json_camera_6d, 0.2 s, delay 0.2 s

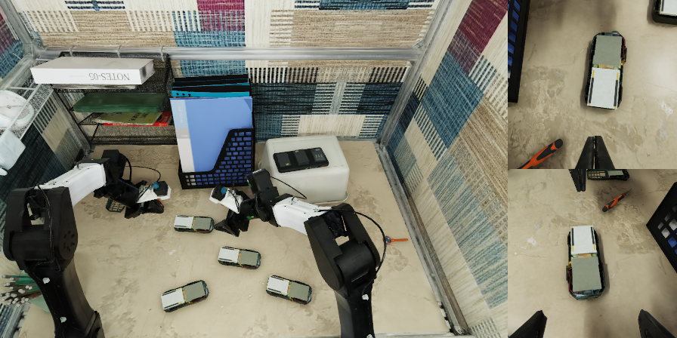R -98 139 927, -81 23 55, 19 -77 61, 81. L -287 123 934, 60 45 66, 4 80 -59, 0. Camera 879, 1 -64 -77
{"right": {"position": [-0.098, 0.139, 0.927], "rotation": [-0.560, -0.600, -0.572, 0.194, -0.766, 0.613], "gripper": 0.081}, "left": {"position": [-0.287, 0.123, 0.934], "rotation": [0.799, -0.384, -0.463, 0.042, 0.804, -0.594], "gripper": 0.000}}

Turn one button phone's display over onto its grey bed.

{"right": {"position": [-0.118, 0.148, 0.927], "rotation": [-0.569, -0.577, -0.586, 0.097, -0.755, 0.649], "gripper": 0.080}, "left": {"position": [-0.281, 0.136, 0.929], "rotation": [0.800, -0.359, -0.482, -0.050, 0.760, -0.649], "gripper": 0.000}}
